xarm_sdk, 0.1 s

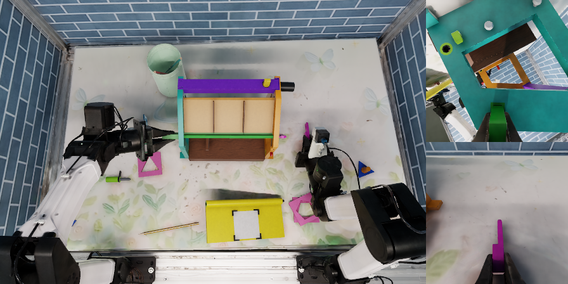R 386 -272 24, 90 0 -43, 1 -100 1, 11. L 362 150 161, 24 -86 -46, 88 -1 48, 14. Camera 154 18 868, 26 2 -97, -1 -100 -2
right.set_servo_cartesian([385.8, -271.5, 24.0, 178.4, -64.4, 1.8])
right.set_gripper_position(103)
left.set_servo_cartesian([362.1, 150.2, 161.0, 133.5, 48.6, 51.1])
left.set_gripper_position(130)

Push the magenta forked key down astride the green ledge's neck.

right.set_servo_cartesian([385.8, -276.8, 50.6, 184.6, -60.0, -7.6])
right.set_gripper_position(0)
left.set_gripper_position(87)
